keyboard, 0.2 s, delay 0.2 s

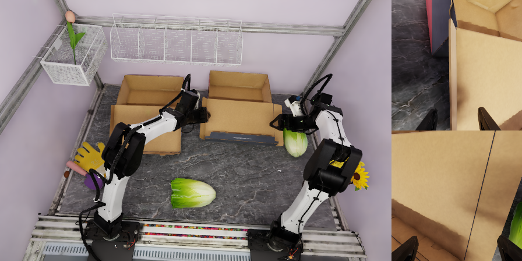R 385 772 543, -47 78 42, 88 42 21, 91. L 56 799 609, 54 66 52, 83 -51 -21, 47. Camera 908, 2 83 55, 100 -2 0

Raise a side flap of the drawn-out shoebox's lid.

L> x1
